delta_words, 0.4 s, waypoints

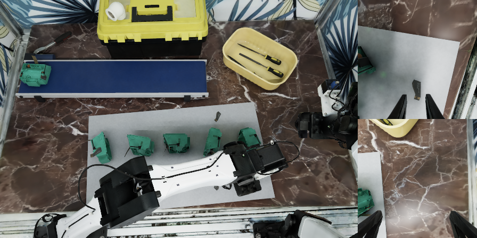R 378 723 293, 0 90 43, 100 -1 1, 92. L 197 828 162, 28 96 5, 24 -2 -97, 28. Camera 871, 0 92 39, 100 0 0

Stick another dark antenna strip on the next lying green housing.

R right 0 tipaway 0 open 1 L right 2 down 7 away 1 tipaway 1 open 1
